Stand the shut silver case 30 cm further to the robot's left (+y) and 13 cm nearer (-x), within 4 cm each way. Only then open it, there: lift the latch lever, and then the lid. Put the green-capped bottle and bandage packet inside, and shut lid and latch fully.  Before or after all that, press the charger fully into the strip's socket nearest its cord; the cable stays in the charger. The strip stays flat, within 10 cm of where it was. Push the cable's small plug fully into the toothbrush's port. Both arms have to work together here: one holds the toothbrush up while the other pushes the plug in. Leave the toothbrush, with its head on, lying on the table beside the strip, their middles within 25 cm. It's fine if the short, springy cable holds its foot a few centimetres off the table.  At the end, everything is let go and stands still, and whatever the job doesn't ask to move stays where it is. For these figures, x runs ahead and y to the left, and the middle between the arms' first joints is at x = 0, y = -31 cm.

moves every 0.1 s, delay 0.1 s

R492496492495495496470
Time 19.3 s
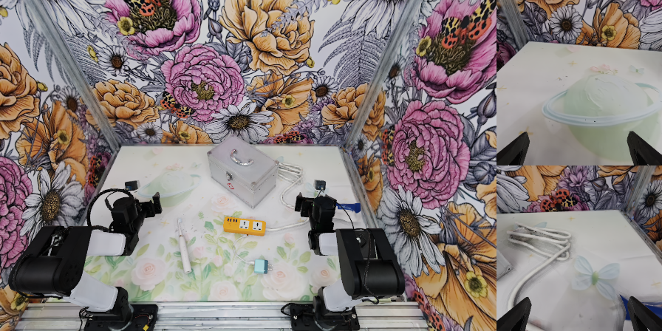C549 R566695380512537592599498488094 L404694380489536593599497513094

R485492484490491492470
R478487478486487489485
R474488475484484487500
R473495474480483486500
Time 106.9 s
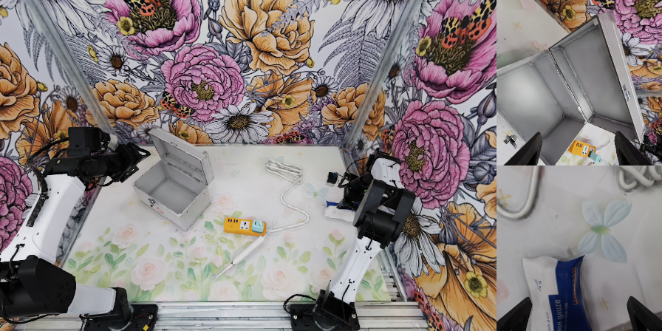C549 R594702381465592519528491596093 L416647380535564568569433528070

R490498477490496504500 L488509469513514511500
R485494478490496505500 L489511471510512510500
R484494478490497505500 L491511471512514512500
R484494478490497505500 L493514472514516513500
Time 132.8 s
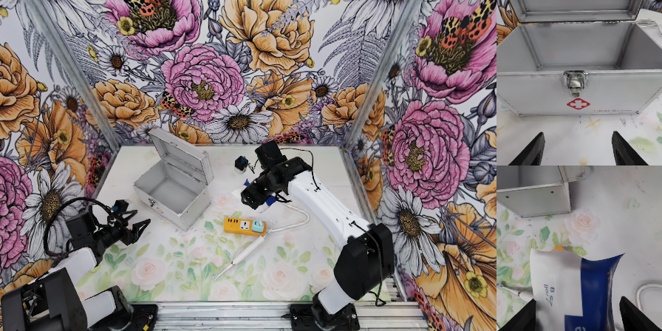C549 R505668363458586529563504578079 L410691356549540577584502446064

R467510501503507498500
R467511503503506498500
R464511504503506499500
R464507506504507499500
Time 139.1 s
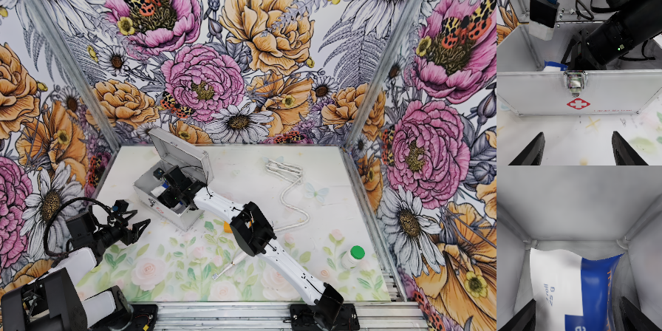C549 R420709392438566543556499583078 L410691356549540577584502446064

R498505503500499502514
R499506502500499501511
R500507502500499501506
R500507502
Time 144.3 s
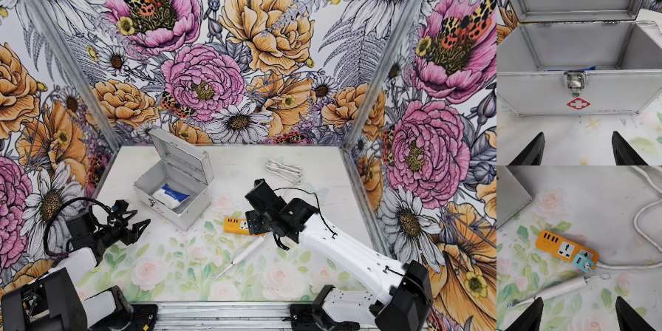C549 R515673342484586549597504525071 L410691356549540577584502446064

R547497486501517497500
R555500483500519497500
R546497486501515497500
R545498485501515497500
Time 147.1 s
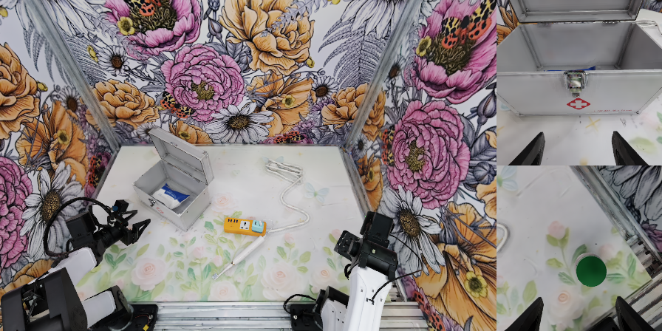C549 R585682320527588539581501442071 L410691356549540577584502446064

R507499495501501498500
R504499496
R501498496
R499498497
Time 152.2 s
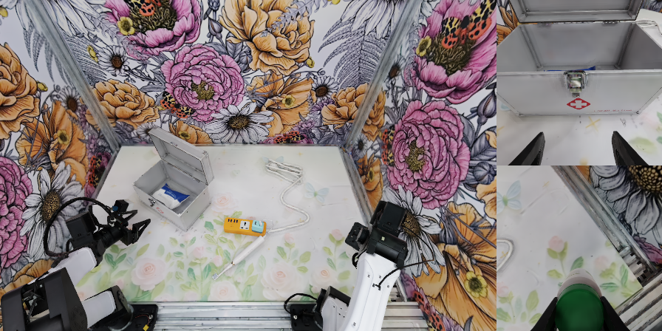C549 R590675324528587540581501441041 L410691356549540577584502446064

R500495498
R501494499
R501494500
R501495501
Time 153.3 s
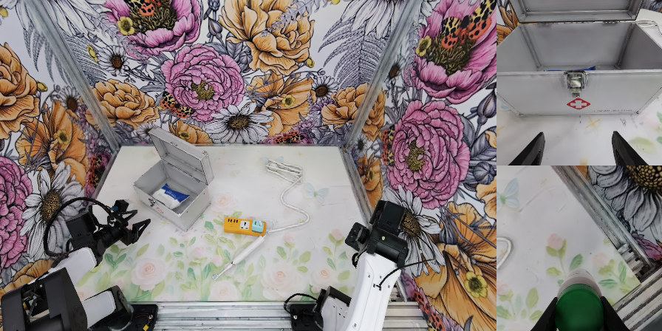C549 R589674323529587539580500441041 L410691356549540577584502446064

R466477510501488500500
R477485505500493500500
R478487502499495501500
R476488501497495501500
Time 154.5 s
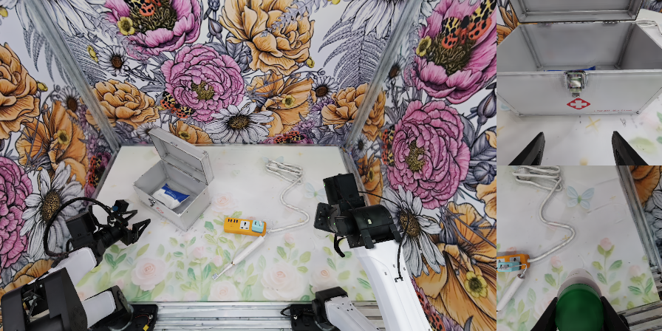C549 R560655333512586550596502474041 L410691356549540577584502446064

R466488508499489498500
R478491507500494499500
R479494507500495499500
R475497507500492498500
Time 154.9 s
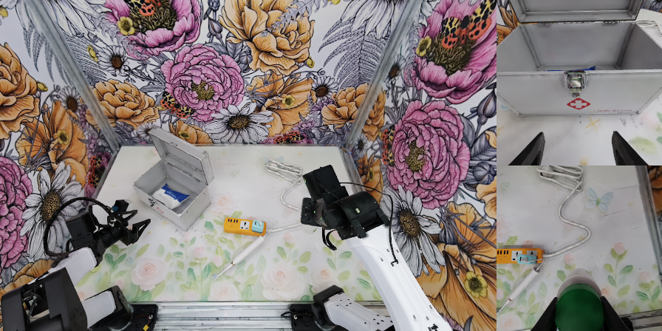C549 R550652336506586550599501485041 L410691356549540577584502446064

R464495511500488498500
R475497509500492498500
R475499511501492499500
R471499512502491499500
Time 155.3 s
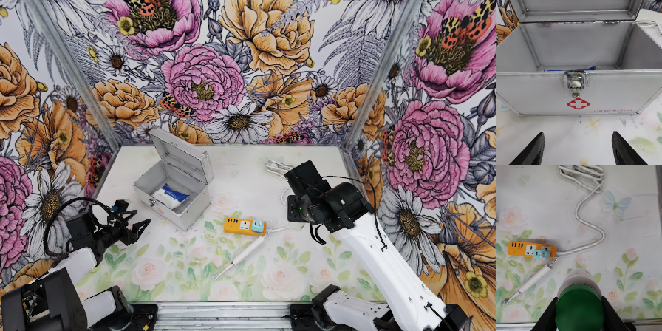C549 R540651338501587550600500498041 L410691356549540577584502446064

R461499515502487499500
R471499514502491500500
R471501515503490500500
R467501514503488500500
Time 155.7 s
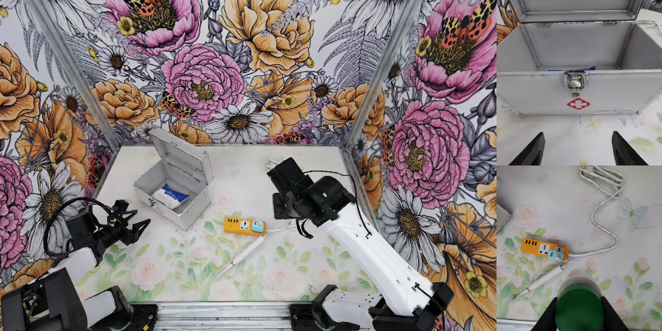C549 R530651341496587550600500508041 L410691356549540577584502446064

R456502515502484500500
R466503513502487500500
R466503513502487501500
R463502512502485501500
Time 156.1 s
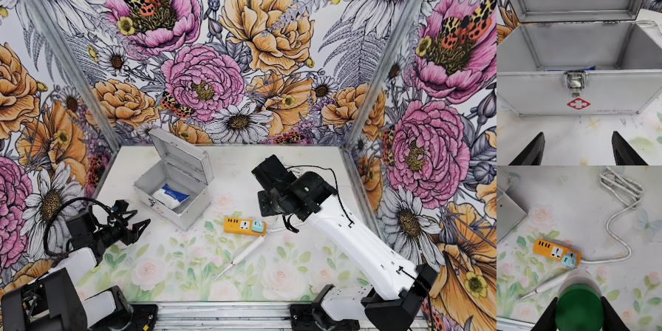C549 R520652345491586550598499519041 L410691356549540577584502446064

R454503514501482501500
R463504511501486501500
R463504511501486502500
R461502511501485502500
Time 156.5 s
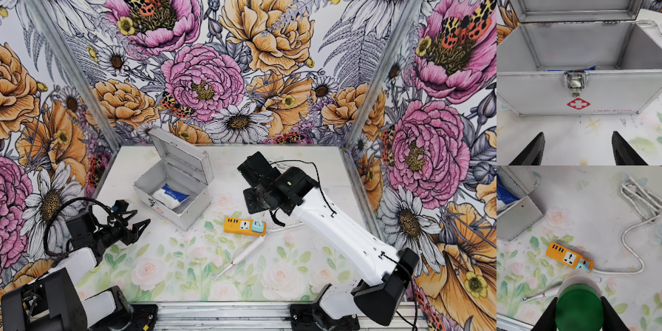C549 R509653348485586548595499532041 L410691356549540577584502446064

R453502514502482502500
R463503511501485501500
R463504510501485501500
R461503510501484501500
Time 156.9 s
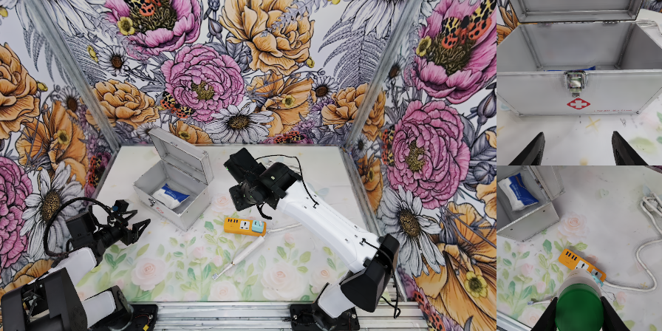C549 R499654352478586546590499544041 L410691356549540577584502446064

R452503512502481502500
R463504509501485502500
R463505508501485501500
R460503509501484501500
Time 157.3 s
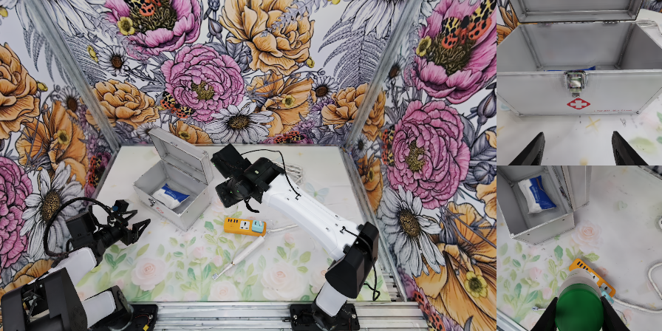C549 R488655355472586543584500555041 L410691356549540577584502446064

R451503512501481502500
R463506508500485501500
R464507507500484501500
R462506507501484501500
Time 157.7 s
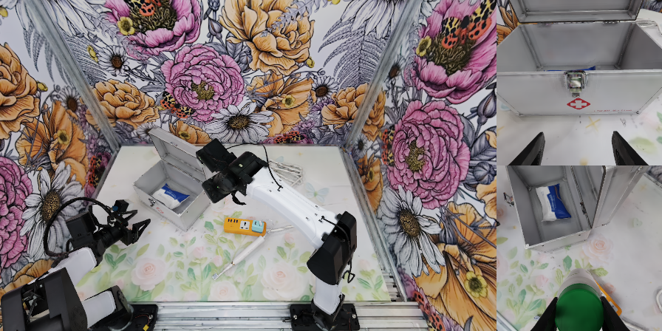C549 R477656359466585540576499565041 L410691356549540577584502446064

R453505510501481502500
R465508505500485501500
R466510508500486502500
R466508510501488503500
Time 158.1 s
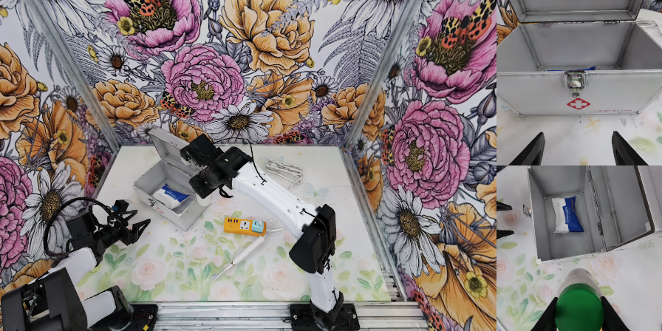C549 R466657363460584537567499574041 L410691356549540577584502446064

R461504515503488505500
R459508518504489506500
R458510521505490507500
R460508521505491508500
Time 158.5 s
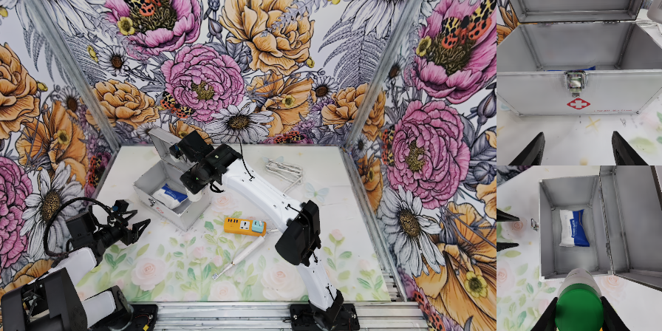C549 R456658368454581536561499579041 L410691356549540577584502446064

R465518518503493505500
R471528515500494502500
R478527510499495500500
R483535507497495497500
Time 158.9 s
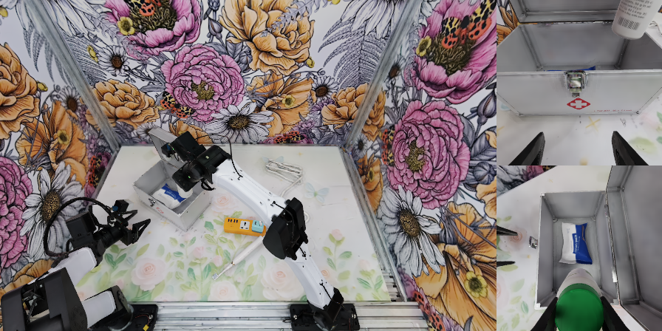C549 R447663374451579537559499581041 L410691356549540577584502446064

R488540503496496495500
R491534501496496496500
R492539499495496494500
R492543499494496493500
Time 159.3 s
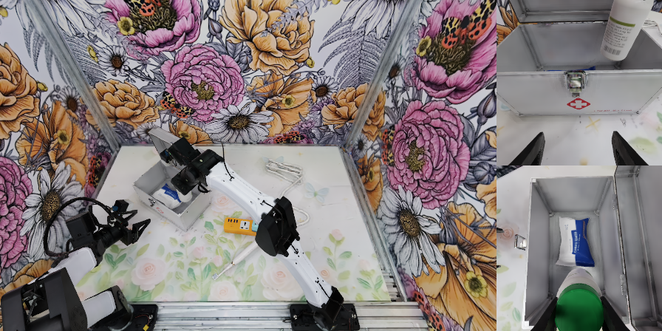C549 R445673376454582534558499582041 L410691356549540577584502446064

R492548499494496493500
R494553498493497492500
R497545496494497493500
R497536496496497495500
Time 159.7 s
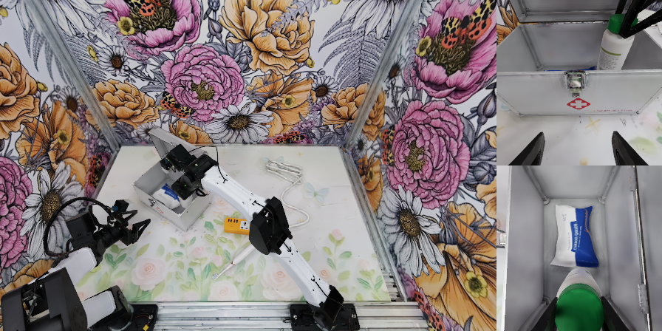C549 R443685377459586529557500582041 L410691356549540577584502446064

R498526496498497498500
R498523497499497499500
R498518497
R500500500500500500500
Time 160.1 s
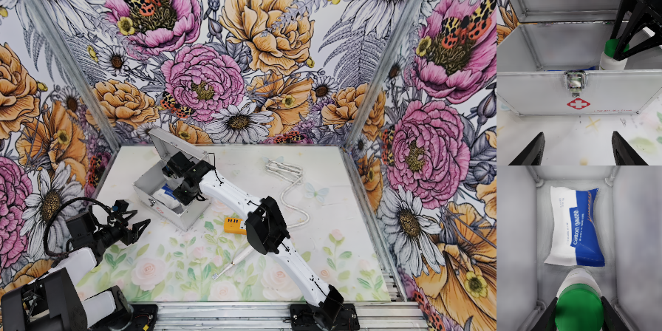C549 R443693377462588527557500582041 L410691356549540577584502446064

R500500500
hold
hold
R500502499
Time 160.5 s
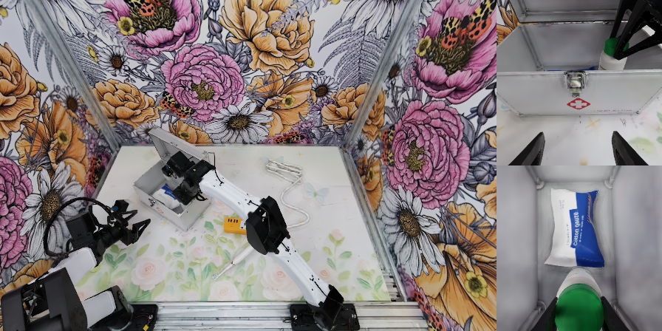C549 R443692377461588527557500582041 L410691356549540577584502446064

R501502499
R500502499
R500502499
R500502500
R500502500500500500522
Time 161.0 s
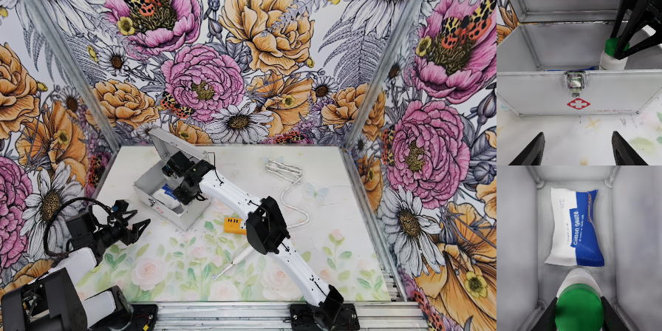C549 R443692377461588527557500582041 L410691356549540577584502446064

R500502500500500500522
R500502500500500500514
R500502500
R501502500
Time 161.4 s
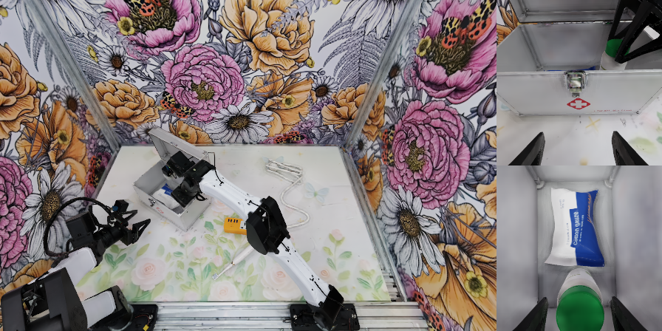C549 R443692377461588527557500582062 L410691356549540577584502446064

R501502500
R501502500
R501502499
R503488497501499501500
R504474496502498503500
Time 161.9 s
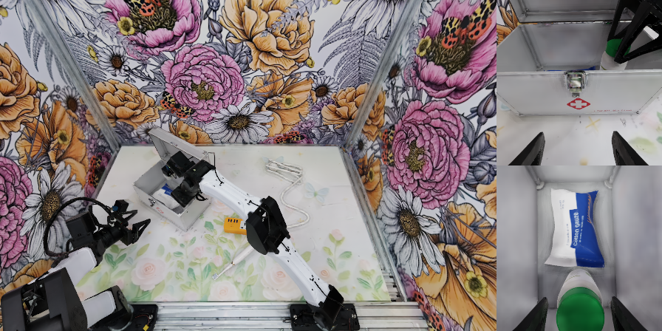C549 R443692377461588527557500582062 L410691356549540577584502446064

R511459494504497507500
R517443492507496511500
R515444492507496512500
R516446497509495515500
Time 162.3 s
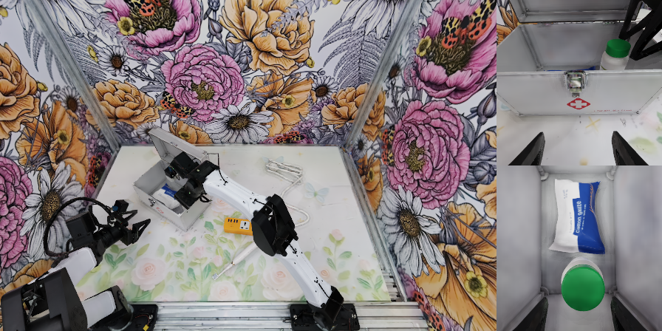C549 R448688373460588527556500583062 L410691356549540577584502446064

R521456498509495515500
R529466494508495514500
R517469498507496512500
R514463501509494514500
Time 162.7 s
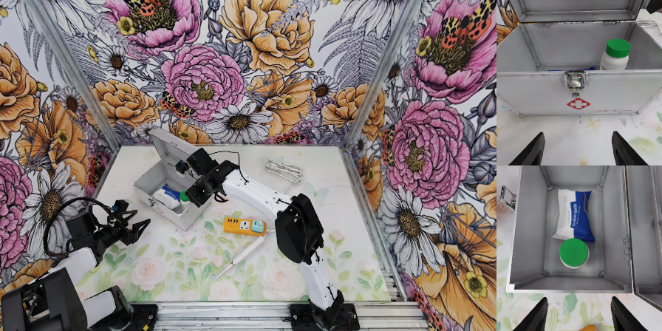C549 R458679371452582530555501584062 L410691356549540577584502446064

R517461502510493516500
R527464497509492516500
R530459506510491518494
R527456514511489520494
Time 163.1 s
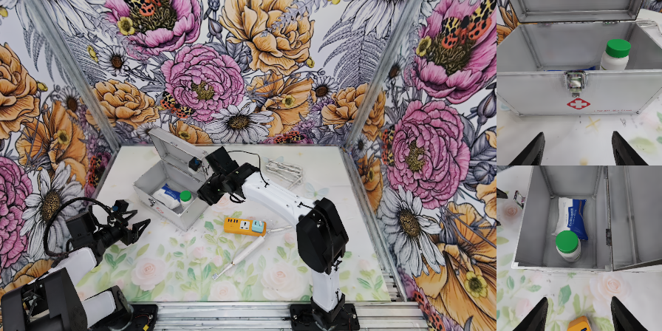C549 R467672370443575533552502585060 L410691356549540577584502446064

R521461516511488519488
R518468519510486518488 L504500506
R516470520509484518488 L507500513499500500500
R513471520509483517488 L508500517
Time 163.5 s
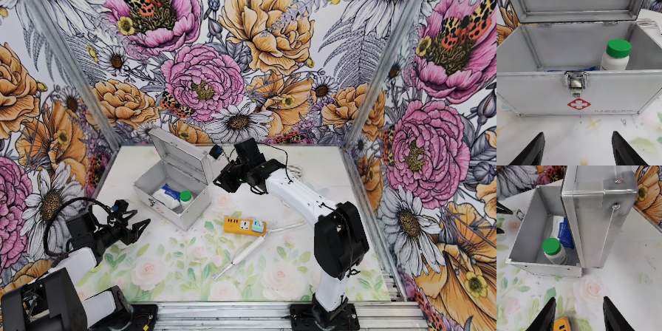C549 R478664378430562536547503588044 L410691356549540577584502446064

R510473524509482518488 L509498521498499500500
R504476528509481518488 L507494526499498500500
R498480524507482516488 L504492524
R486481524507482515488 L502494521500497500500
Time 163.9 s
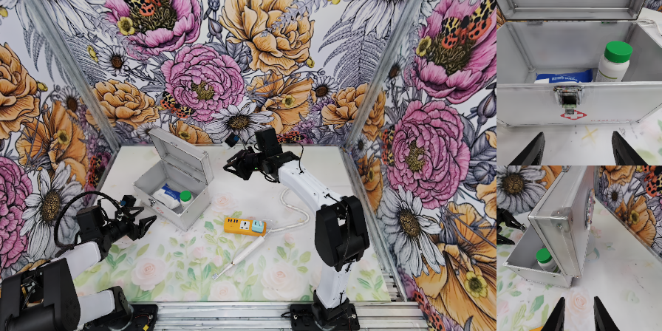C549 R484659388418548531537504593026 L414693361551542575583499444064

R475480523507482515488 L502495517501497500500
R473481520506484513490 L502495514
R469487516504486511492 L502495513
R468490512503487509494 L501494513
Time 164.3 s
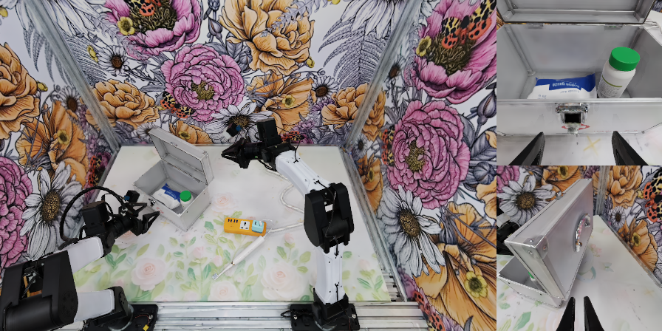C549 R479656398410537523526503597008 L416693364551543575583498445064

R466490511502488508495 L502495513
R474493504501491506500 L501495511
R479496502499493505500 L500495509
R482496503499494504500 L499495507
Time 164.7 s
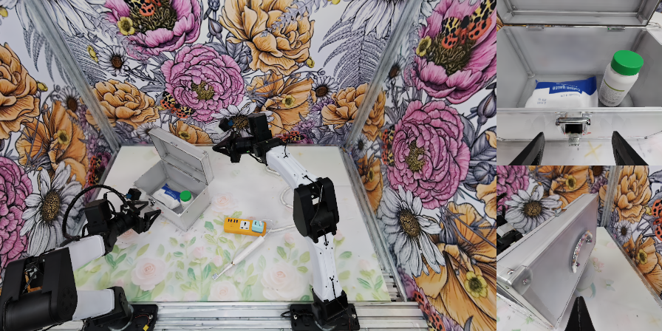C549 R471655402406531517518500598000 L417693366550543575584498445064

R481495506500494504504 L499495507
R482498504499494504500 L500495506
R485501501497494503500 L499496505
R487502500497495503500 L500497503
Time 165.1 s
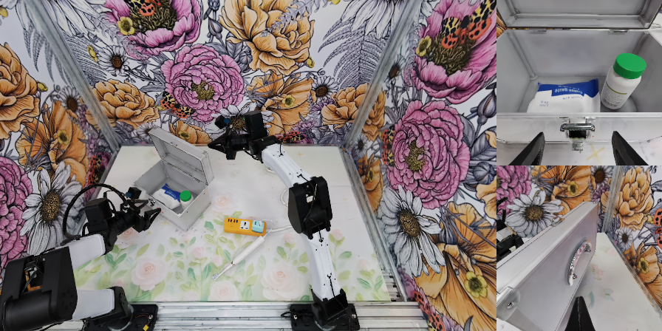C549 R466653405405528515515499599000 L416692367550542576584499446064

R488501500497495502500
R488502500497495502500
R487501500497495502500
R490503498497496502500
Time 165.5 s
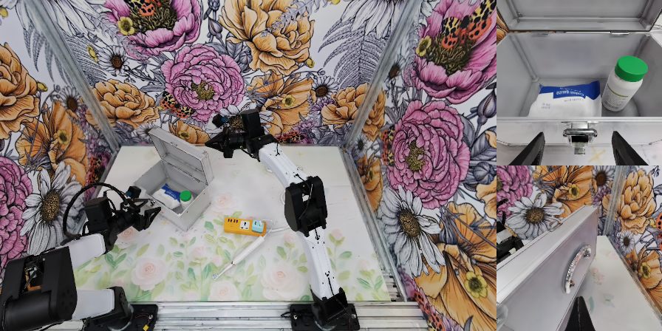C549 R464653407404526513513498599000 L416691367549542576584500446064

R493504496496496501500
R495504496497496501500
R495504496497497501500
R495504497497497501500
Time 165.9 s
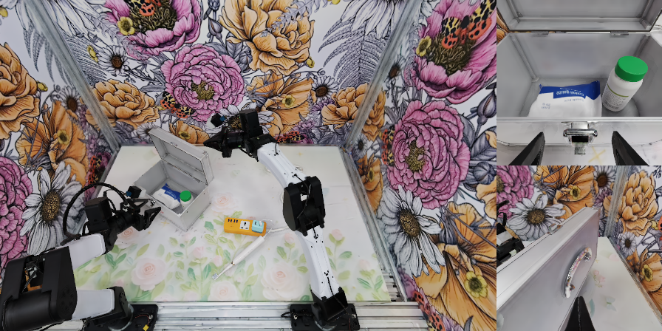C549 R463653407404525512512499599000 L416691367549542576584500446064

R496504497497497501500
R496504497498497500500
R498502498
R499499498
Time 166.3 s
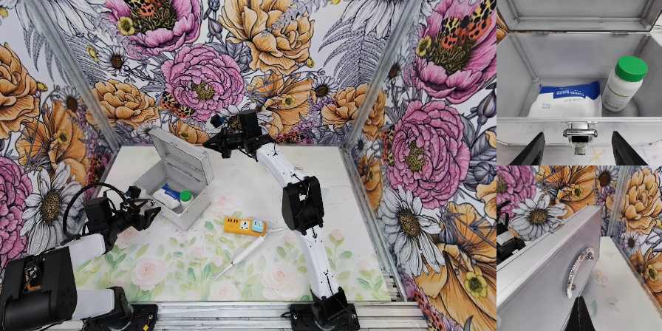C549 R462654406404525510510501599000 L416691367549542576584500446064

R500498498
hold
hold
hold
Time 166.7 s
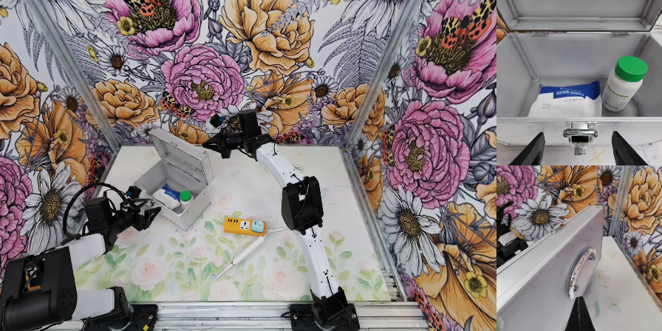C549 R462654406404525508509502600000 L416691367549542576584500446064

hold
hold
R493498490
R487497480
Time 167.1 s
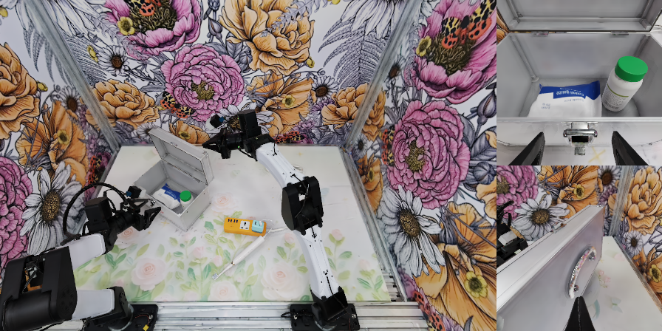C549 R462654406404526508509502600000 L416691367549542576584500446064

R480495468500504498500
R477483463502508496500
R482469470505510497500
R480469468505511497500
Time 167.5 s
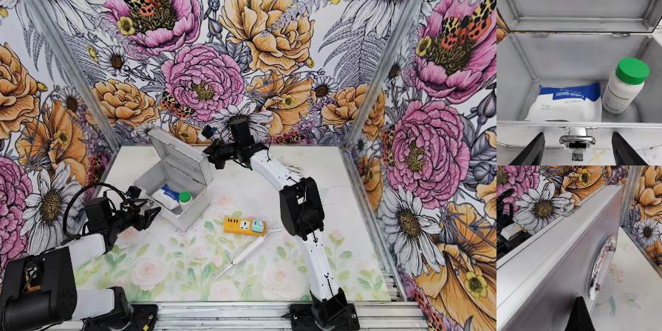C549 R456660398406532510512505599000 L416691367549542576584500446064

R475477461503511496500
R474486460500510495500
R473493458499510494500
R476501460498512493500
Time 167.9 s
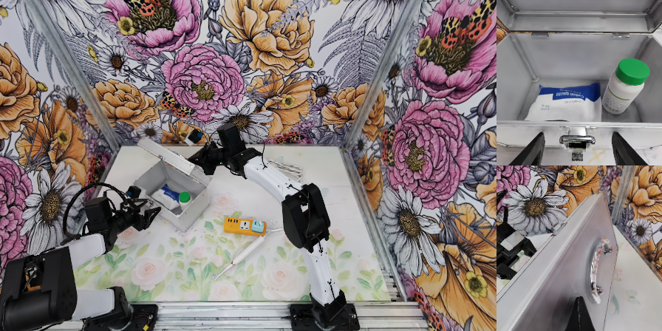C549 R449656388410538521522500597000 L416691367549542576584500446064

R484506468497513493500
R486512472496515493500
R489516475496517492500
R493516481497517493500
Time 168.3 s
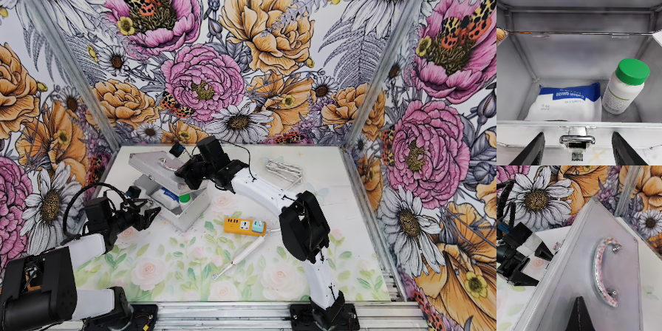C549 R441660376415546526530500595000 L416691367549542576584500446064

R494521482497517493500
R496524485496518493500
R499521490497518494500
R501519495498516495500
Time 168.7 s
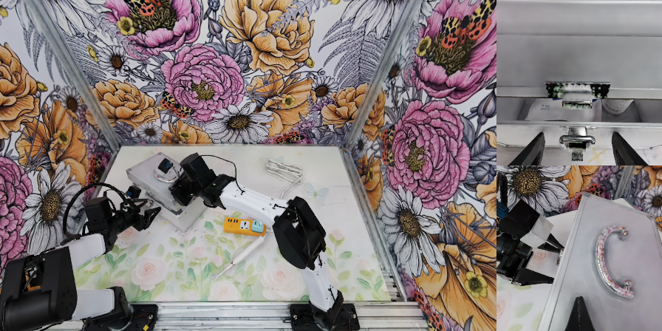C549 R436668368422554532539501592000 L416691367549542576584500446064

R504520500498515495500
R506522504498514496500 L495498493
R506524505498512496500 L491497487
R506525504498510496500 L489496482
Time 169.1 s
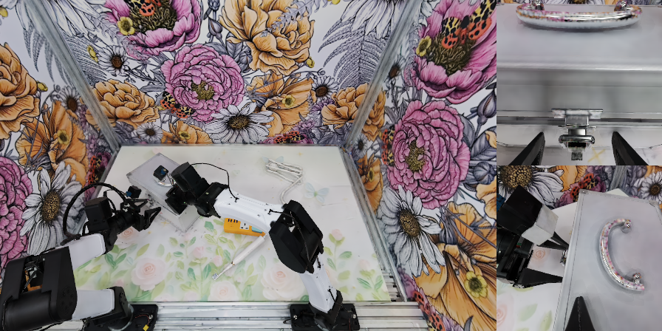C549 R434672364428558538547501588000 L416691367549542576584499446064

R505522505499508497500 L492497485
R505517506499507498500 L496501484
R505513507500506499500 L498504484498502500500
R505513506500506499500 L496503483
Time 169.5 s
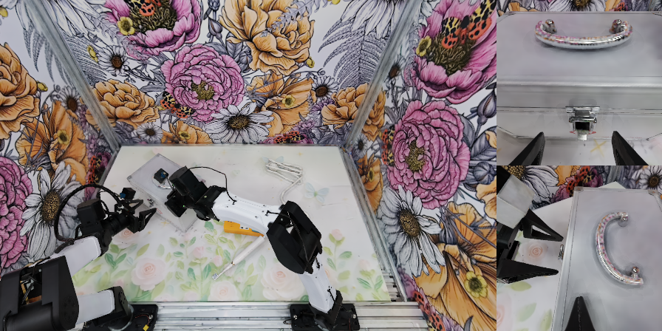C549 R435675364430559540550501586000 L413689364549541577584501447064

R505513506500505498500 L497503484
R505513506499505498500 L497504484
R506512505499504498500 L498505484498502499500
R505513504499504497500 L498505484498502499500
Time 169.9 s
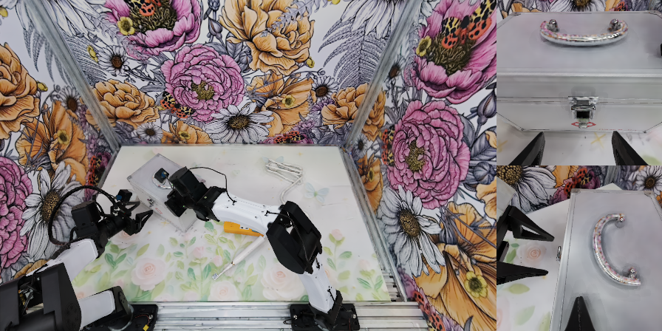C549 R435675364430558542552500586000 L411688362548541577585502447064

R505512502499503497500 L500505487
R505512501498502496500 L501505490
R505512500498501496500 L502504492
R505512500498500496500 L502504493
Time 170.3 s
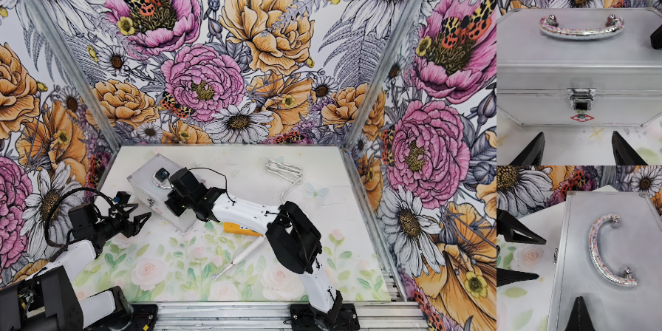C549 R435675365431557544554500584000 L410688360549542576584501446064

R505512499498500496500 L501503493
R504512499498500496500 L501503494
R504511498498500496500 L501503494
R503511498498500496500 L502504495
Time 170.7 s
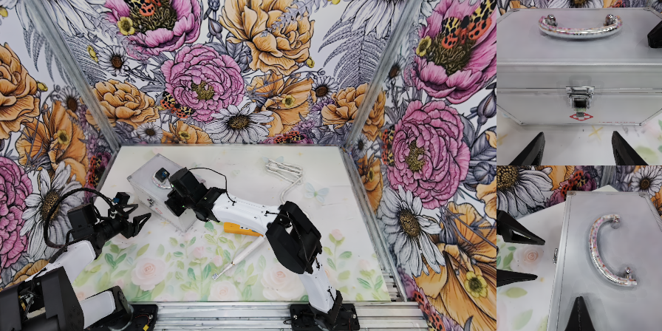C549 R435675365431557544554500584000 L410688359549542576584501446064

R503510499498500497500 L501503497
R503509499498500497500
R503509499498500497500
R502509498498500497500
